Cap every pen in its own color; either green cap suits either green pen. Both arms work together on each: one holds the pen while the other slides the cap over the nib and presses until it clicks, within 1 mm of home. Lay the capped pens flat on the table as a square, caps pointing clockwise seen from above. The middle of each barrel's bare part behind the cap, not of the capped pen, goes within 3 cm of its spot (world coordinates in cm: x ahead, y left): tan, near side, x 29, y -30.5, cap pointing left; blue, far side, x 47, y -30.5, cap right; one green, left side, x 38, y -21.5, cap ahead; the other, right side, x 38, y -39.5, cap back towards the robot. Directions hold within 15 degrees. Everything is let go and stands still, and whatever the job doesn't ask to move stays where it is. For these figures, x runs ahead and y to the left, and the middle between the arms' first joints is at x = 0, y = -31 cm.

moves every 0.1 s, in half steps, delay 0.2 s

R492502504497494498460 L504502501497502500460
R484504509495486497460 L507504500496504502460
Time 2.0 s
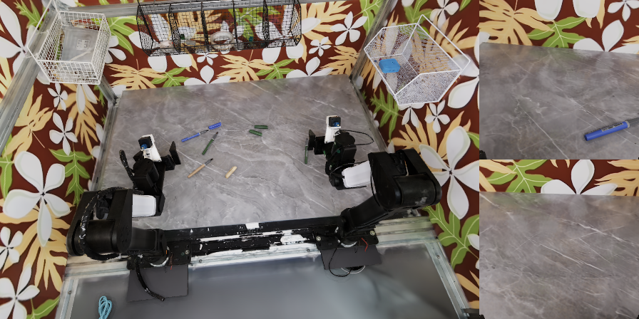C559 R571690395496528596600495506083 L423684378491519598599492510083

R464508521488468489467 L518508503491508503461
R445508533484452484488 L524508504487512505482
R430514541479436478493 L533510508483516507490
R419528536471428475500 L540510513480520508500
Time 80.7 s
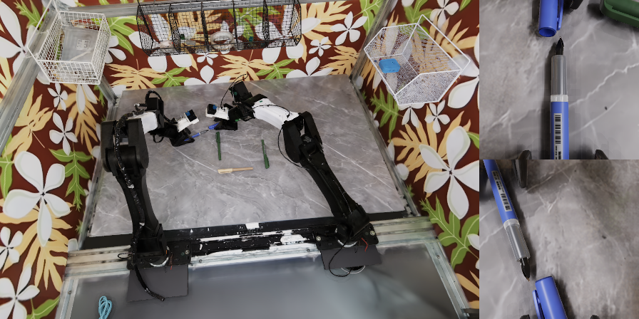C559 R467712421425565509494479598016 L443713406555578529545501411018

R504504498497502498485 L500500500499500502492
R504504498497500498485 L500500500499500502492
R504504498 L500500500499500502492
R504504498
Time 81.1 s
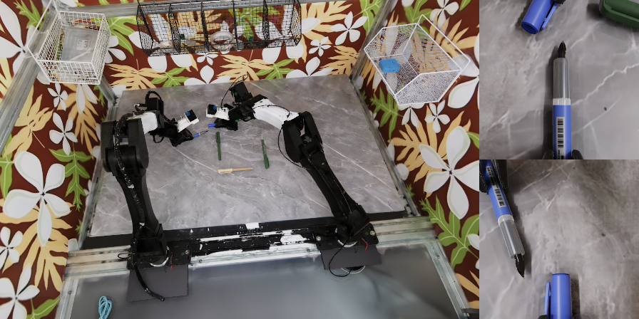C559 R467712421424565510494479598016 L443713406555578529545501411010

R502502497
R501486496
R499472492
R499432484 L498484503
R497392476500496503490 L496468502
R514360463498492506490 L499428502
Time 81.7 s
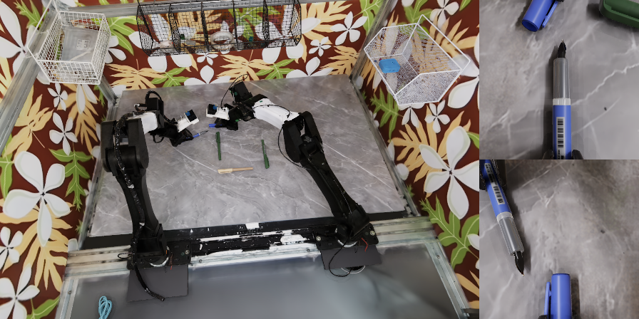C559 R468712421426567510495480598016 L443713406555579529545501411010

R522330454500488510490 L504388501506500499492
R553344445500480514490 L532376486522504503492
R584374439496474517490 L557374471540508506492
R607414433489468516490 L584408449551512511492
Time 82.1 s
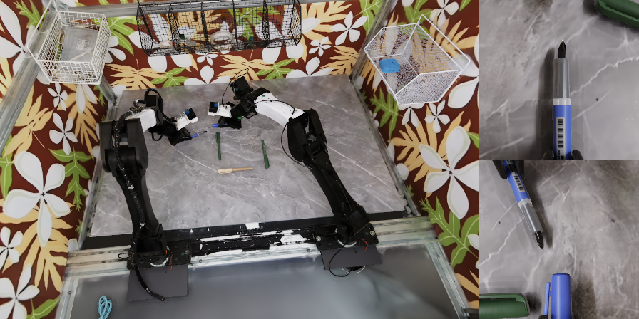C559 R476700413431572504492487599016 L443704404551581528546502411010

R618440436487466515490 L598444447556512514492
R610448430486464517490 L599466452563512517492
R599442421487462518490 L598464464572508516492
R570436427492466521490 L593454479574506513492
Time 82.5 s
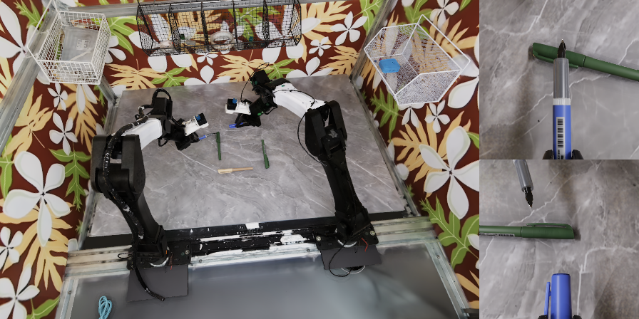C559 R496700408434574492485497599016 L457701390547580536536520409010

R545440432496470524490 L588442493574504510492
R505450447500476524490 L568442521561500503492
R476460461503484527490 L554446535547496496492
R463458479506490526490 L536450542533494491492
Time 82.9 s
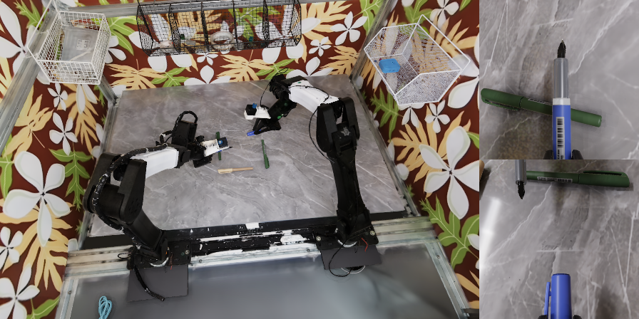C559 R509700399436574478474505596016 L471702380543575551524546414010

R459454489509492526490 L525460534524494490492
R458442500512494525490 L517472524516496491492
R463440504512496525490 L517474517511498491492
R466440503511496527490 L516474516511500491492
